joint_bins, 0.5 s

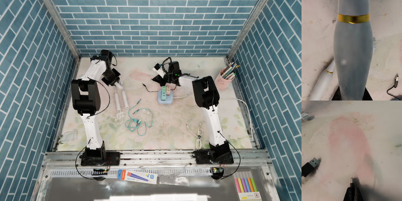R joints 21 144 99 2 -38 -21, 526 4 13, 32 78 -54, 88 -45 -13, 4. L joints -3 123 102 -60 9 -48, 447 251 81, 15 -17 -97, 67 -70 23, 23. Camera -157 50 930, 49 -2 -87, -2 -100 1

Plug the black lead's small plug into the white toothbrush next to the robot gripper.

127 117 128 139 125 131 0 126 129 129 128 128 128 0
